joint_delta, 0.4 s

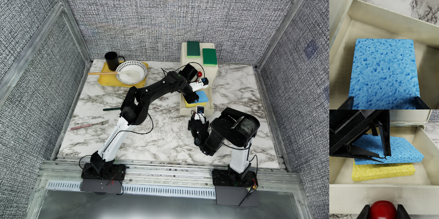R joints 47 108 18 65 43 18, 318 -141 45, 95 0 -31, 0 -100 1, 31. L joints -41 144 128 -44 15 24, 424 -128 66, 20 -51 -84, -94 -35 -1, 62. Camera -200 6 900, 54 3 -84, 5 -100 0

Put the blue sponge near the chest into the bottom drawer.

R500500500500500500469 L501500484505501501459
